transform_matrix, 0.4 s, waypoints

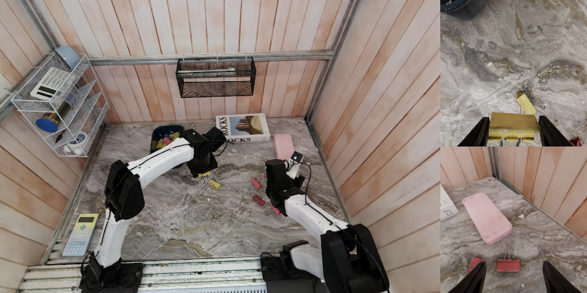R 309 -358 134, 68 -57 -46, -64 -77 1, 62. L 348 -8 114, 25 2 -97, 38 -92 8, 51. Camera -142 -72 857, 64 -1 -77, -4 -100 -2
right matrix: 0.358 -0.638 0.681 0.309 -0.282 -0.770 -0.573 -0.358 0.890 0.013 -0.455 0.134; gripper: 0.062
left matrix: 0.892 0.375 0.252 0.348 0.383 -0.924 0.021 -0.008 0.241 0.078 -0.967 0.114; gripper: 0.051

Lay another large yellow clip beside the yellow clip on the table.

right matrix: 0.359 -0.639 0.681 0.309 -0.281 -0.769 -0.574 -0.358 0.890 0.014 -0.455 0.134
left matrix: 0.918 0.335 0.213 0.306 0.352 -0.935 -0.046 -0.054 0.184 0.117 -0.976 0.089; gripper: 0.041
